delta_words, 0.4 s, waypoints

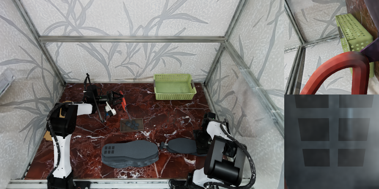R 324 861 337, -1 100 -1, -6 -1 -100, 86. L -131 751 602, 99 6 15, -9 97 22, 57. Camera 888, 0 76 64, 100 0 0

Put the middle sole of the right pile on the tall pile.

R right 0 tipaway 0 close 40 L right 0 close 41
